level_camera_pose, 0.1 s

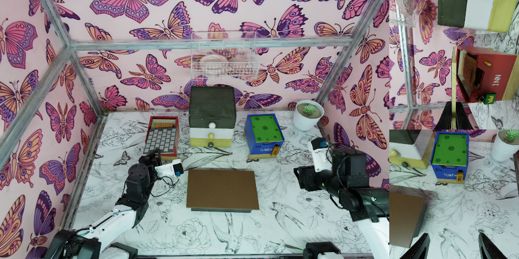R 349 652 363, -10 70 70, 99 0 14, 61. L -148 713 477, 17 17 97, 8 98 -19, 4. Camera 906, -1 77 64, 100 1 0
R587663341490570570599500514061 L463678369517517597508598481004

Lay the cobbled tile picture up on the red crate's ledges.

R587663341490570570599500514060 L463680369516520597508597479000
